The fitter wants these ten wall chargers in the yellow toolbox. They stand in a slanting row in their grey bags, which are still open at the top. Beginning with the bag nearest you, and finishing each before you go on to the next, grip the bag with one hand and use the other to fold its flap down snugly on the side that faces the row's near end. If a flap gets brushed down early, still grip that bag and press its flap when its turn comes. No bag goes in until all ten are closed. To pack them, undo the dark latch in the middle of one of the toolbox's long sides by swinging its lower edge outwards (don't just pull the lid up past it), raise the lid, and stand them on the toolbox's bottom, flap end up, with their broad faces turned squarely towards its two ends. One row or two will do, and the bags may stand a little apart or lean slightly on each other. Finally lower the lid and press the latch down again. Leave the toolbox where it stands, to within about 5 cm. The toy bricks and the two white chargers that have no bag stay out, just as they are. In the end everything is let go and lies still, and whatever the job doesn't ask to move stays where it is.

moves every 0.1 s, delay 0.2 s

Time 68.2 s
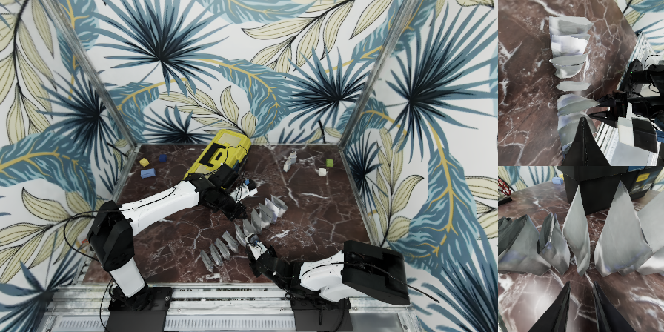C552 R500713320448553567579501562032 L498687338557582493551459424000

R499498501 L500503500
hold
hold
hold
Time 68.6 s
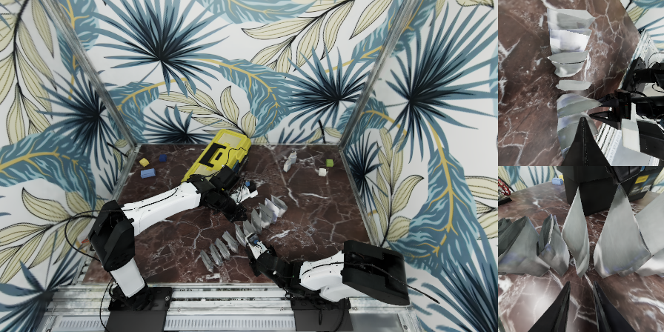C552 R500713320448553567579500562032 L498688338556583493551460424000

hold
R495502505 L499502498499500501500
R491504509 L498503497
R488505511 L497505497499501502500
R489504508 L497504497
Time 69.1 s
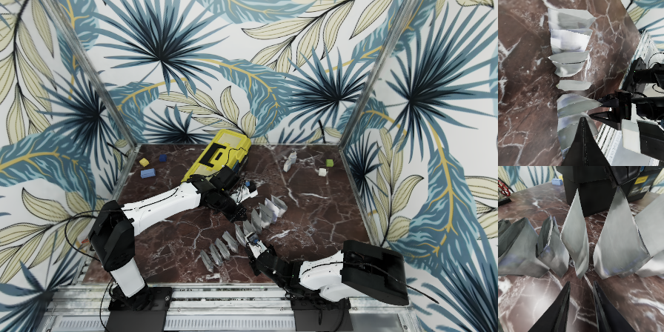C552 R499713322449553567579500561032 L498689338555583493552460424000

R489501507 L498503498
R491501506 L498503497
R492501506 L497503497
R493502505 L498503498499501501500
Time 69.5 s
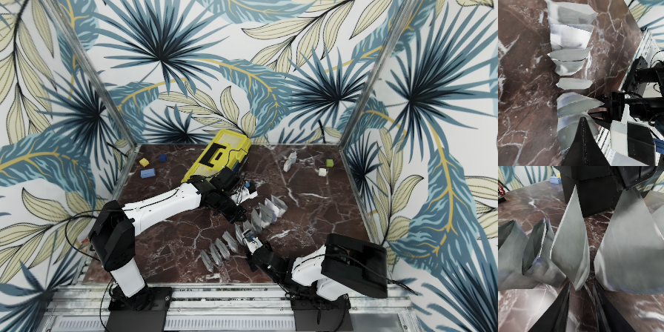C552 R496714325448553567579500561032 L498690337555584493552460425000

R493503505 L498501499
R495504504 L498501499
R497503502 L498501499
R499503500 L498501499
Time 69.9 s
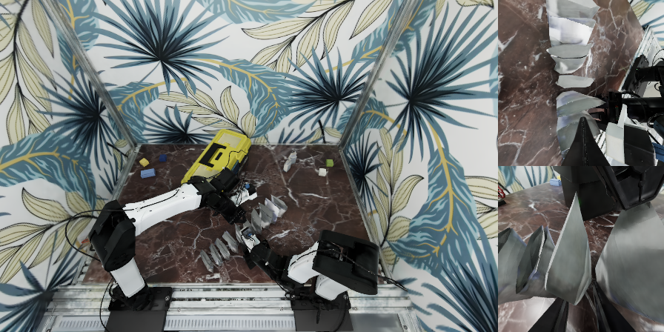C552 R494714327448552567579500561032 L497691337554584492552459425000

R499504499
R500504499
R501504499
R501503499
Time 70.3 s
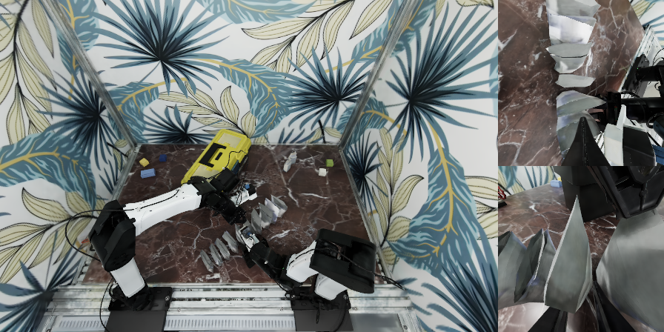C552 R494714327447552567579501561032 L497691336554584492552459425000

R501502499
R501502500
hold
R501501500500500499475 L498502498499501501500
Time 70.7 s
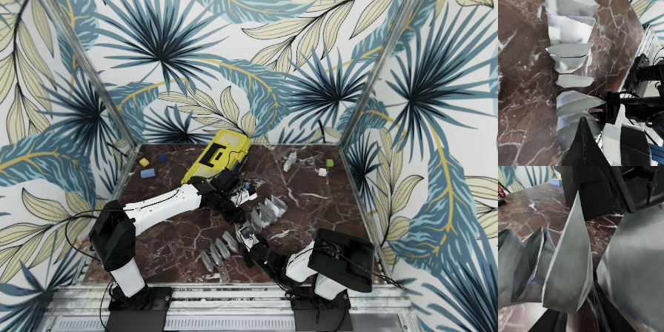C552 R494715327447552567579500562032 L497691336554584492552460424000

R501501500500500499475 L497505497
R501501499500500499488 L497506496498501502500
R501501500500500500488 L498505497
R501501500500500500488 L500502499
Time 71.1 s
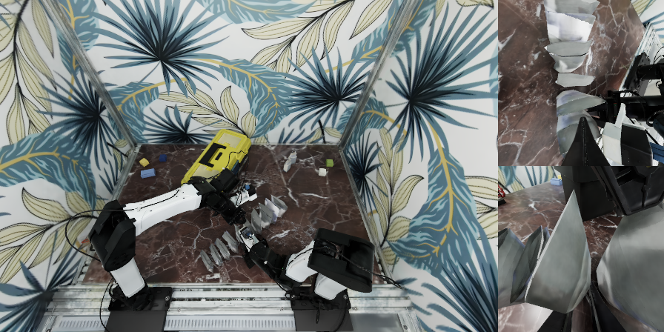C552 R494715327447552567579500562021 L496692336553584491551460424000

hold
hold
hold
L496505498498501501500
L492508496
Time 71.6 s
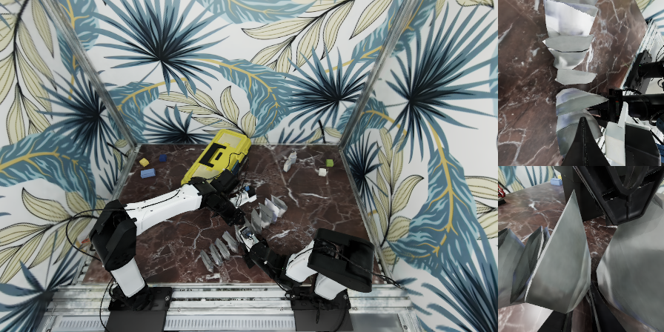C552 R494715327447552567579500562021 L496693335552585490552460424000

L489509492498502502500
L486508488497501502500
L485501488
L483497487
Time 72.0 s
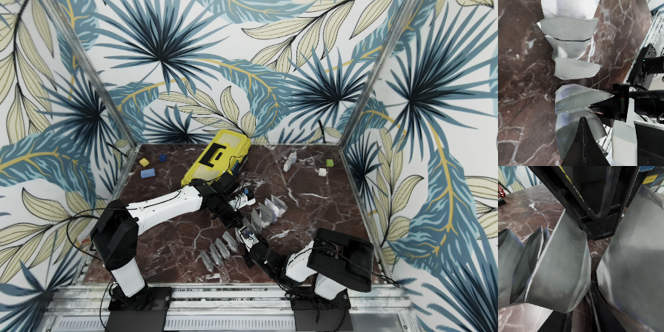C552 R494715327447552567579500562021 L494696333549586488552460424000

L486496488500501499500
L488499490499502500500
L492501494
L495501497500501500500
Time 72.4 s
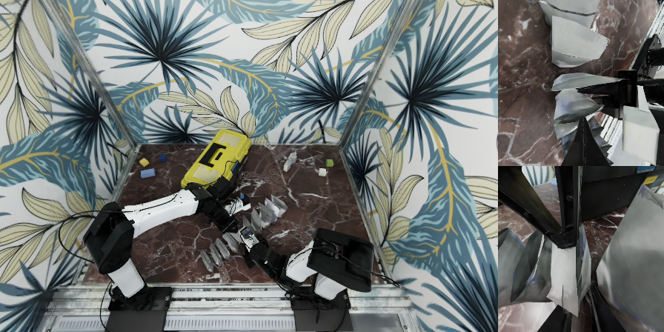C552 R494715327447552567578500562021 L489699330547587485552459425000

L498502499499501500500
hold
L501500501
L502501502
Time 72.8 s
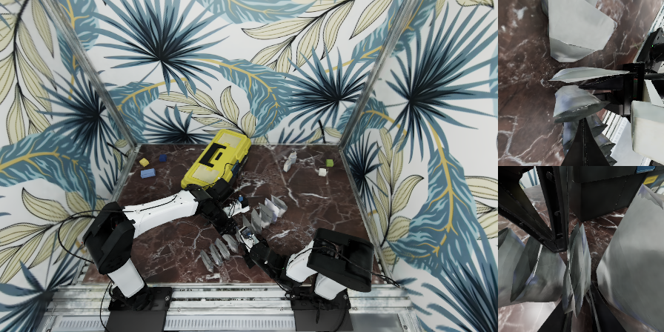C552 R494715327447552567578500562021 L488700329546587484551459425000

R498501498 L502501502
R496501496 L502500502
R496501496 L503499503
R497501498 L503498503
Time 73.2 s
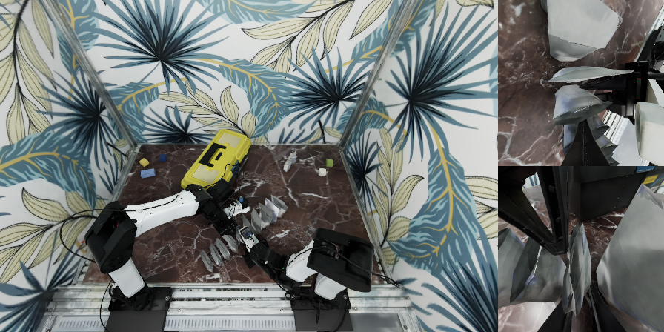C552 R494715327447552567579500562021 L488701328545588483551459425000

R497501498 L503498503
R497501498 L503497503
R497501498 L503497503
R497501498 L503497503
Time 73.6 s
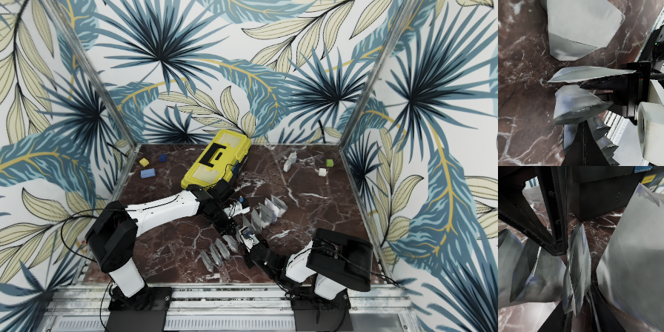C552 R494715327448552568579501561021 L488702328545588483551459425000

R497500498 L502497503
R497500498 L502497502
R497500498 L501498502
R498501498 L501498501
